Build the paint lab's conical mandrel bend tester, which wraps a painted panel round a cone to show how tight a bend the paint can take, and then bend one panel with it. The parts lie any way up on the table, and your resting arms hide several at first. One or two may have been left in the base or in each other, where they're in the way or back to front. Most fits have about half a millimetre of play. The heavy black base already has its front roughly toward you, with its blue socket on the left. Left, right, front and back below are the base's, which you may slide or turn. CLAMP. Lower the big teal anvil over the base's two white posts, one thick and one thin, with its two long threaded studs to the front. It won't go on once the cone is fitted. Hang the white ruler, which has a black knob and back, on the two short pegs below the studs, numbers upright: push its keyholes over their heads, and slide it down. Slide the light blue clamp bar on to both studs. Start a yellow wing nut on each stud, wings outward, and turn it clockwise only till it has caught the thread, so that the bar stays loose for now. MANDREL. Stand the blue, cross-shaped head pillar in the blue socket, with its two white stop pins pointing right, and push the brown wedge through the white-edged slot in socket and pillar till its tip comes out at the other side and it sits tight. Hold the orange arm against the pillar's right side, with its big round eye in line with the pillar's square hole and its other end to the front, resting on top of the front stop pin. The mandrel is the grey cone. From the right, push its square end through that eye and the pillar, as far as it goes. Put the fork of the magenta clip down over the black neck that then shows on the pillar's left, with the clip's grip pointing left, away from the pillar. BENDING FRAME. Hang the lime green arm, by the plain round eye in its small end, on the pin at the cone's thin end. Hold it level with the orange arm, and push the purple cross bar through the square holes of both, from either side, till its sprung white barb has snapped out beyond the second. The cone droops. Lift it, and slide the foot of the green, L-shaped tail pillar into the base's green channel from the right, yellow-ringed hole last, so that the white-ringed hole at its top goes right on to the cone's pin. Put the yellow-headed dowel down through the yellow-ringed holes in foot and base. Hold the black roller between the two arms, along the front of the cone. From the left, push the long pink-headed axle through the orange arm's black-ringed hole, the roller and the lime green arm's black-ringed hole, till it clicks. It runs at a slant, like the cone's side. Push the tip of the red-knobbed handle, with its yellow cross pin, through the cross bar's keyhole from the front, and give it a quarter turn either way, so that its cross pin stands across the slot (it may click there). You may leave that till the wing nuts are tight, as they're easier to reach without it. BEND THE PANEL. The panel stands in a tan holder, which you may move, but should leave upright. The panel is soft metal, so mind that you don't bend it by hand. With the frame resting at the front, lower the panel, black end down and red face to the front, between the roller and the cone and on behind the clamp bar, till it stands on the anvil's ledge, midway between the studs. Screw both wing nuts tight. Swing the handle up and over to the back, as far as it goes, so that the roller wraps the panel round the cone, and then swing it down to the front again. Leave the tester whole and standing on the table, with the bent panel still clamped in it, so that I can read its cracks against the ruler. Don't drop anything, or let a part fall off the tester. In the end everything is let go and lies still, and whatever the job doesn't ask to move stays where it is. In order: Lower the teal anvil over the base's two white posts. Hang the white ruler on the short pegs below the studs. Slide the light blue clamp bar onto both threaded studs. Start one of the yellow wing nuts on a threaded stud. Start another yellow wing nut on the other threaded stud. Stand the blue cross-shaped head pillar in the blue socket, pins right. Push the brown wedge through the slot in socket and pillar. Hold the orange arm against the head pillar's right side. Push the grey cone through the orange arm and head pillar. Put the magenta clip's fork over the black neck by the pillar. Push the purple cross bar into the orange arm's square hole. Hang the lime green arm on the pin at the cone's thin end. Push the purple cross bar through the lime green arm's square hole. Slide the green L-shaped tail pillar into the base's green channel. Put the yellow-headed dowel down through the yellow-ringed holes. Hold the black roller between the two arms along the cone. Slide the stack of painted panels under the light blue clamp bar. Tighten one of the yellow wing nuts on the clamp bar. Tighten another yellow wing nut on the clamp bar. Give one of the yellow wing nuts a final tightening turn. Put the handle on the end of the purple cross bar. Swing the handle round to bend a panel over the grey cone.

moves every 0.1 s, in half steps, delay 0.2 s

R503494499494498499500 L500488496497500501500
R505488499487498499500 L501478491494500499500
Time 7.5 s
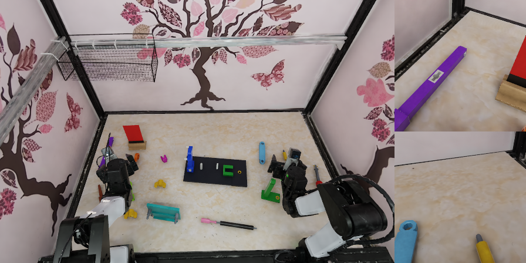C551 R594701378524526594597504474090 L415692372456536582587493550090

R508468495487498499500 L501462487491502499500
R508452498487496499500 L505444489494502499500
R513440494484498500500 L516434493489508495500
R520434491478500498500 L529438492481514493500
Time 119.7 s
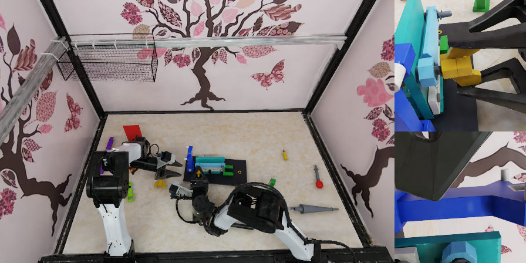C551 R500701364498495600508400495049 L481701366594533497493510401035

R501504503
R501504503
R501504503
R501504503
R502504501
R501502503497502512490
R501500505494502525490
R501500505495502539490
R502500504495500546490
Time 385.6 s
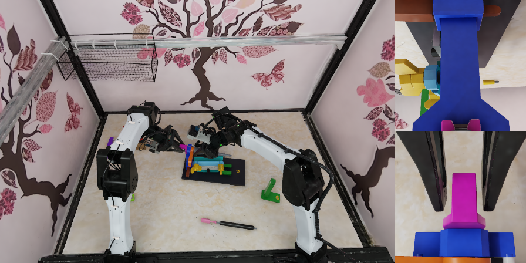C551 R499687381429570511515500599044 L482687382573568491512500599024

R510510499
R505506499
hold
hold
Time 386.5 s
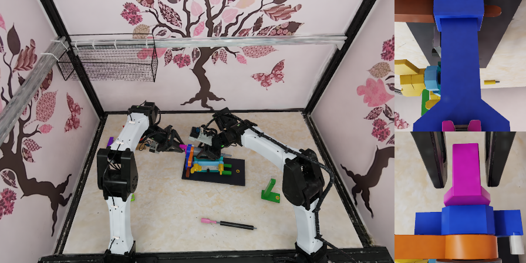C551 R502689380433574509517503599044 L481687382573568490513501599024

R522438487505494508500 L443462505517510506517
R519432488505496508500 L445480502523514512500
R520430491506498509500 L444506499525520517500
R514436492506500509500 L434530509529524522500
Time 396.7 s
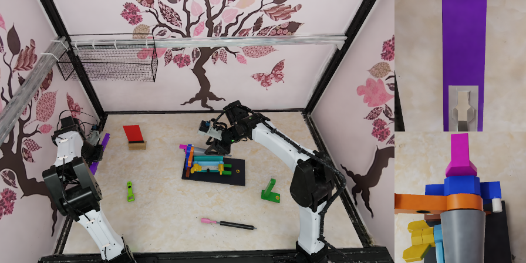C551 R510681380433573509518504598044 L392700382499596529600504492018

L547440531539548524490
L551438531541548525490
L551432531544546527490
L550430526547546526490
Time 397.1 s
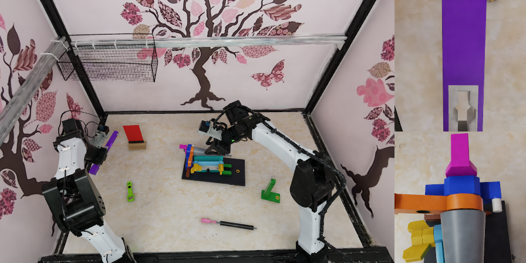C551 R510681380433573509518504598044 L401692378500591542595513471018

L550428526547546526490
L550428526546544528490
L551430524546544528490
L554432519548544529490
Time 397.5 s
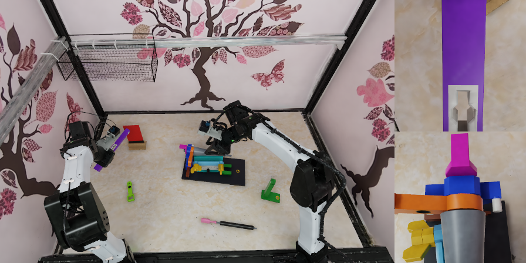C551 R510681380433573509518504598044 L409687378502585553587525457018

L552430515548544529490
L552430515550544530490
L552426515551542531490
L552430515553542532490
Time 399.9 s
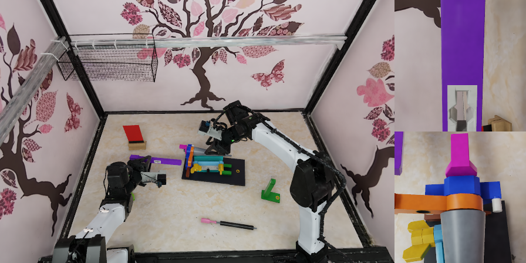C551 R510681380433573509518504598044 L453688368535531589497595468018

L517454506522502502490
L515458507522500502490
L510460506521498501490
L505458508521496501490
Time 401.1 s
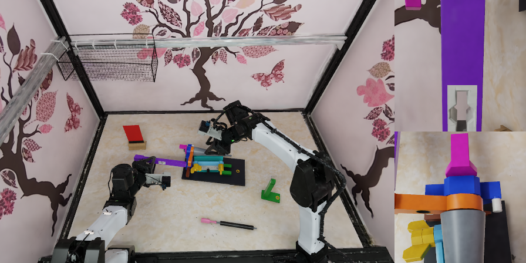C551 R510681380433573509518504598044 L457686368537527589495596473018

L501490503
hold
hold
hold
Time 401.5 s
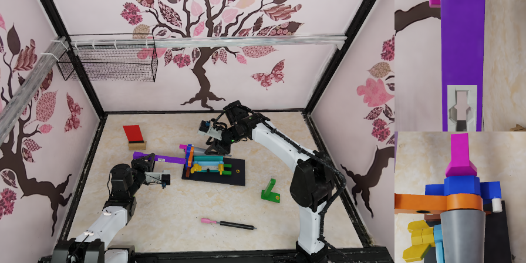C551 R510681380433573509518504598044 L457683368536522590495597478018

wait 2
L505504499
L511504497
L515504498
L511504497
L503504499
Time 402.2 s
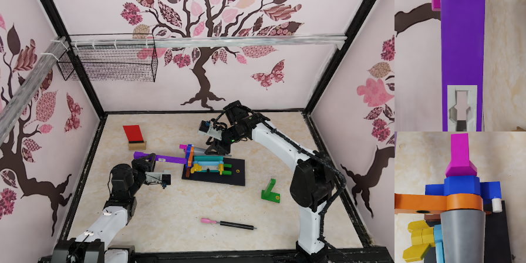C551 R510681380433573509518504598044 L458683368537522590496597478018

L497504501
L497504501
hold
hold
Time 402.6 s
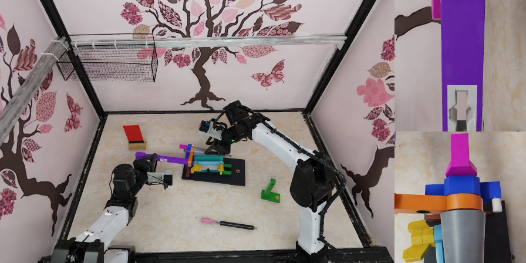C551 R510681380433573509518504598044 L459683368538522590496597478018

hold
hold
hold
hold
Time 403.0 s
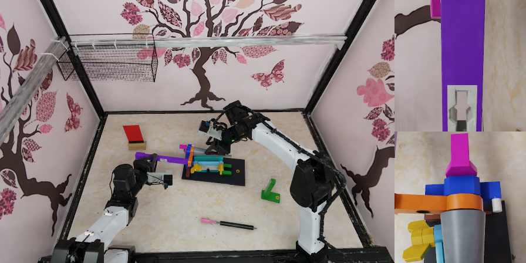C551 R510681380433573509518504598044 L459683368537522590496597478018

hold
L502502501500498500490
hold
L504502500
L504502500500496500490
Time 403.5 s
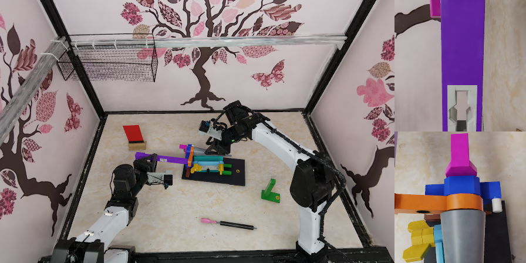C551 R510681380433573509518504598044 L459683368537522590496597478018

L507502500
L507502500
L510502499500500500490
L513500498
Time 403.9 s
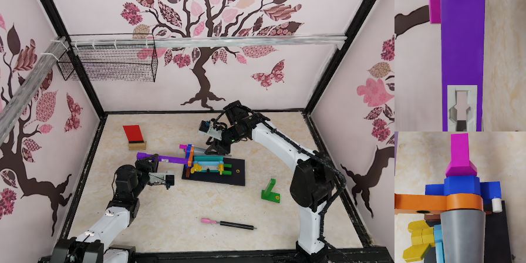C551 R510681380433573509518504598044 L461683368536522591496597478018

L510500499
hold
hold
hold
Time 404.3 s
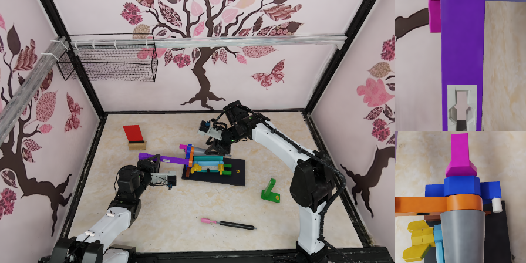C551 R510681380433573509518504598044 L462684368536522591496597478018

hold
L502500501500498500490
L502500501500494500490
L507494504
L509488505
L509484508503496499490
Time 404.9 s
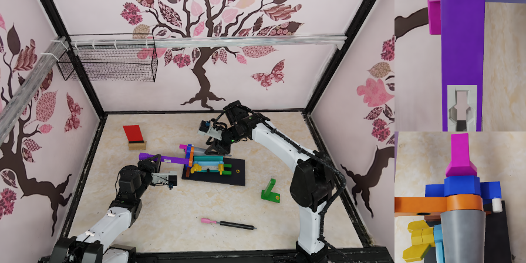C551 R510681380433573509518504598044 L463684367535522591496597478018

L507478511504494498490
L514482511503492499490
L520484512503490499490
L528484512503492499490
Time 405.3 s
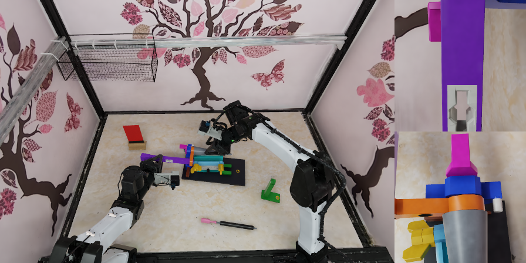C551 R510681380433573509518504598044 L465684367534523591496597477018

L528482512504492498490
L526480511505492499490
L526480511504492500490
L526480511504492500490
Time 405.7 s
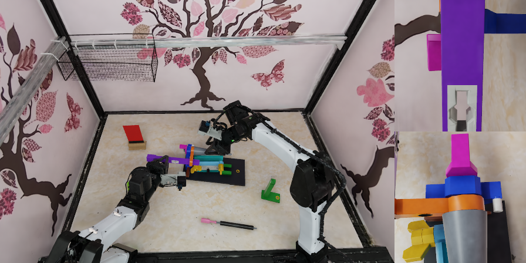C551 R510681380433573509518504598044 L471684367535523591497597477018

L529480511504494500490
L531482510503496499490
L534482509
L534484506503498499490
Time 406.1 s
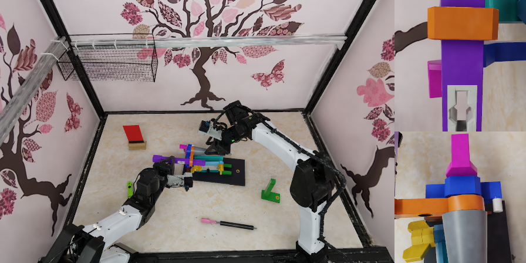C551 R510681380433573509518504598044 L477685366534523591497597477018

L530486504503500499490
L525488506
L520488505
L521490504502502501490
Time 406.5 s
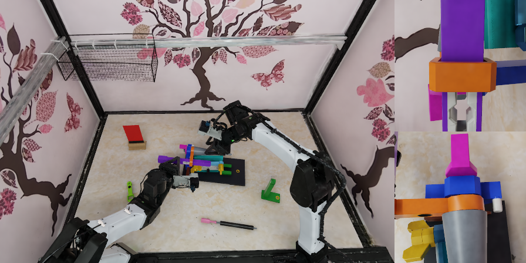C551 R510681380433573509518504598044 L482685365534523591497597477018

L520490503
L522492502500504500490
L524494498
L527496498499508502490
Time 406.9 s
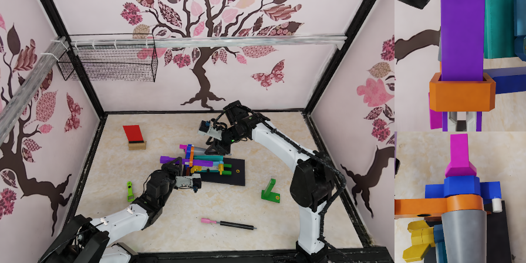C551 R510681380433573509518504598044 L484685365533522592497597478018

L526494500499508502490
L524494498497508501490
L524494498497508501490
L522494499497508501490
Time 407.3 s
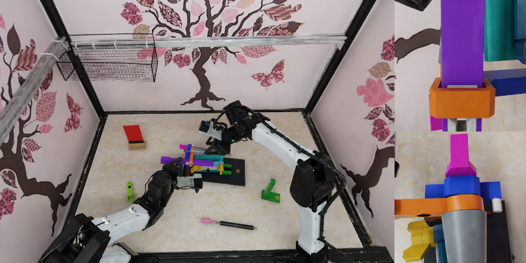C551 R510681380433573509518504598044 L484685365532522592497598478018

L522494499497510501490
L522496499497510501490
L519496500498508499490
L514496499500506500490
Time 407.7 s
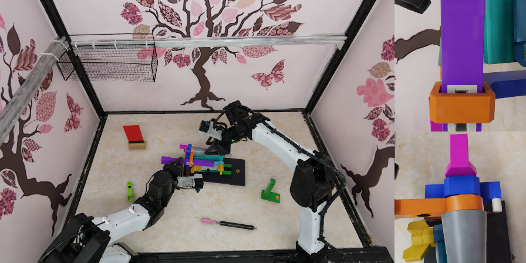C551 R510681380433573509518504598044 L485685365533522592496597478018

L510496499
L507496500
L507496500
L505496499
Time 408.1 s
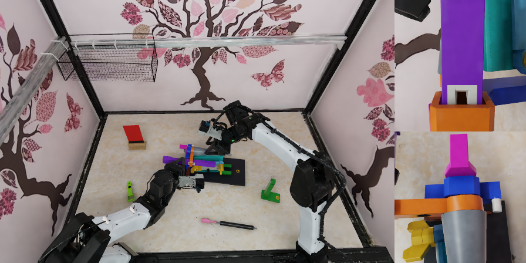C551 R510681380433573509518504598044 L486685365534523591496597477018

L505496499
L503496499
L501496498
hold
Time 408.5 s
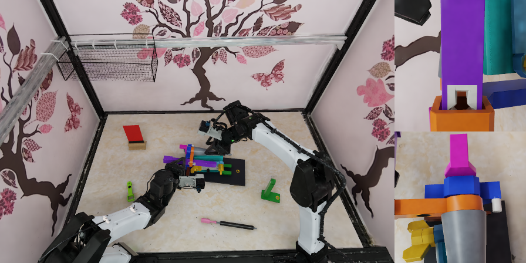C551 R510681380433573509518504598044 L487685365535523591495597477018

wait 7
L500498500501502498514
L500498500501500498511
L500498500501500498510
L484500507500492500500
L478500510501490503500
L480502509501490503500
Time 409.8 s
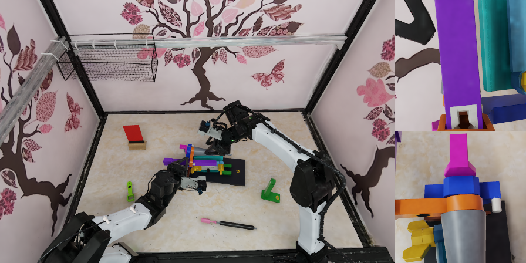C551 R510681380433573509518504598044 L490684363540523589495597477029

L484502507499492502500
L484504507499492502500
L487504506499494502500
L491504504
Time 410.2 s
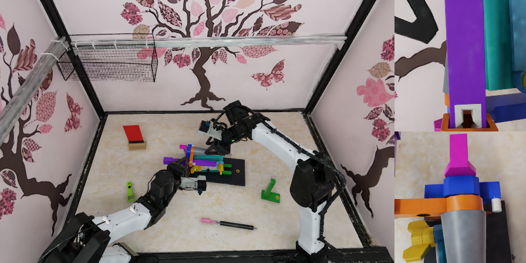C551 R510681380433573509518504598044 L490684363540522589496597478029

L495504501
L497504501
L498504499
L498504499
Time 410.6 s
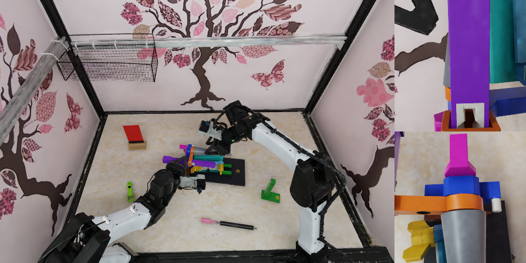C551 R510681380433573509518504598044 L488684364538522590496597478029

hold
hold
hold
hold
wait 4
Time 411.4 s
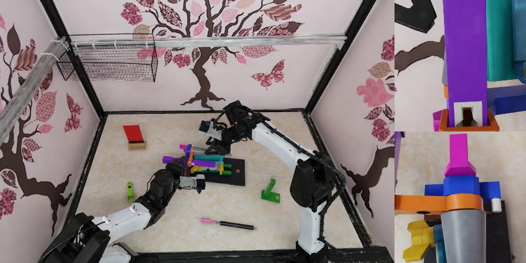C551 R510681380433573509518504598044 L488684364537523590495597477029

hold
L485512479495496504500
L467524459490490508500
L464516440488490500536
L465512434485490493536
L467520447476488481519
L462536463467482473500
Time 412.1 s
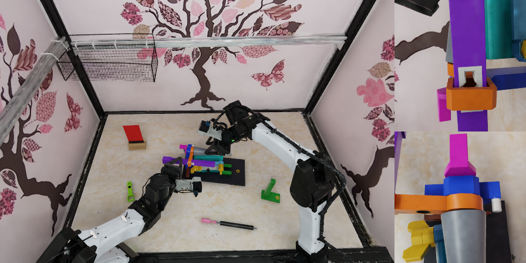C551 R510681380433573509518504598044 L484682359534522591497597477054

L456568468458476472500
L454588465452474475500
L448582466453472474500
L447566468457468471500
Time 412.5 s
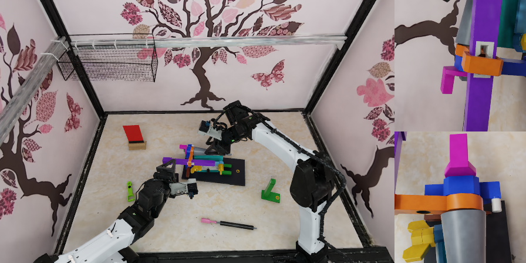C551 R510681380433573509518504598044 L479680353531526592513594469064

L447556468460466469500
L449554464460466469500
L447554463462464470500
L447552461464464471500
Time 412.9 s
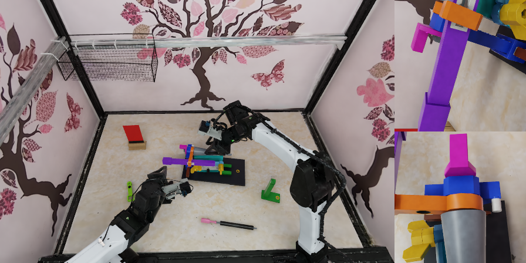C551 R510681380433573509518504598044 L472685350523537590533584457064

L448552459464462471500
L446550458465462474500
L447548456466462475500
L449544457469462474500
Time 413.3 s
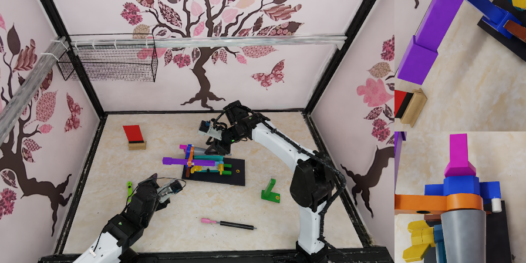C551 R510681380433573509518504598044 L465689345515546587554570453064

L454542460469462474500
L457544467468464476500
L462540474467464477500
L468530480471466475500
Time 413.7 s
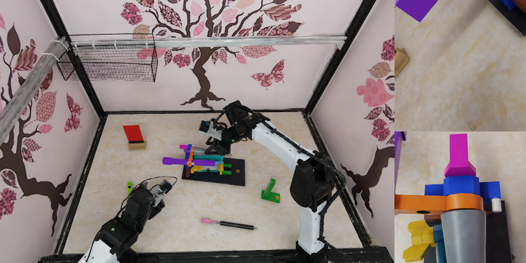C551 R510681380433573509518504598044 L457693340508555583571556457064

L472520488474466473500
L473520491477466472500
L472520492477464472500
L474520493477464472500
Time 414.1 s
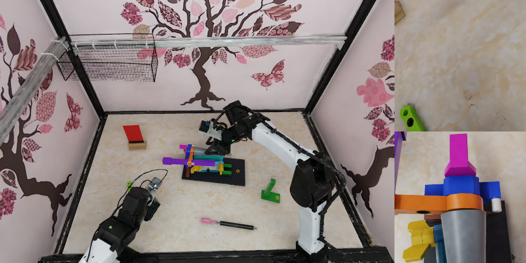C551 R510681380433573509518504598044 L451696338499564577585541467064

L475518492477462472500
L475518492477462472500
L476518490479462473500
L475520487479462473500
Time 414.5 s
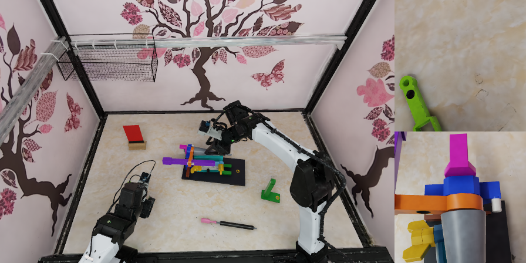C551 R510681380433573509518504598044 L445698338493571570595527483064

L476520485480462471500
L476518485480460471500
L476516485480460471500
L479516485481462474500
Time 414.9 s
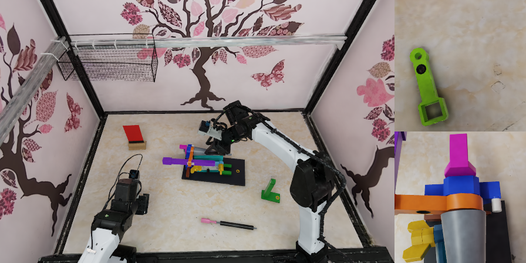C551 R510681380433573509518504598044 L439700338488577562599513502064

L480514488483468478500
L480512490485472482500
L485518491486480489500
L489522491488488493500
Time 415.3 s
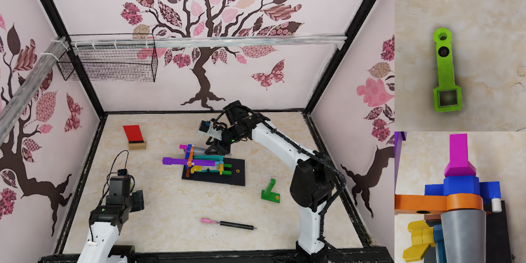C551 R510681380433573509518504598044 L433702337486582555597502522064

L495526490489494495500
L495526490489496498500
L498526496491498499500
L501528503491500499500
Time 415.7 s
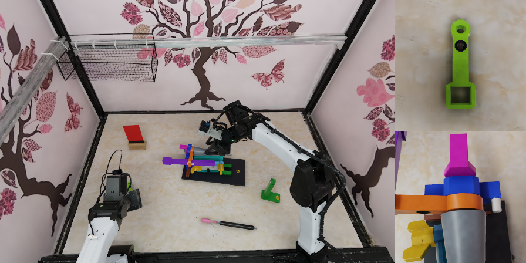C551 R510681380433573509518504598044 L431704337484585551595500530064

L501528505493502500500
L501526505
L500524500
L500522496
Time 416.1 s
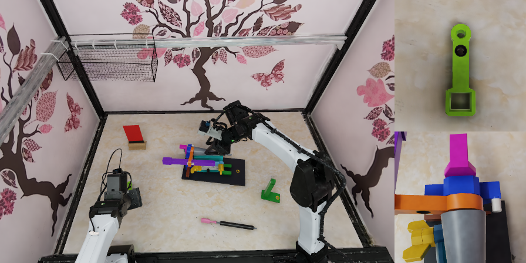C551 R510681380433573509518504598044 L430705339484585550595499531064

L501522491493502500500
L503524488491502499500
L503524488491502499500
L502524485491502499500
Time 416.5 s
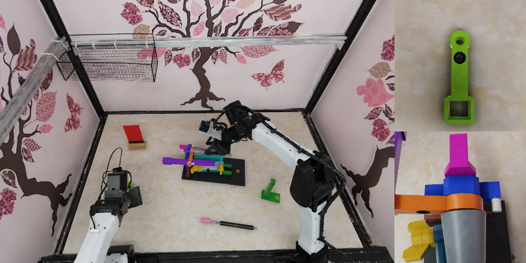C551 R510681380433573509518504598044 L430705340484584551595499531064

L503522488491502499500
L502512492
L500506496
hold
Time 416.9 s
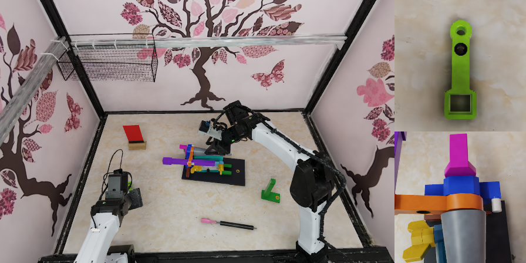C551 R510681380433573509518504598044 L430707339485586549595500531064

hold
hold
L498510518504502500500
L494520536511502502500
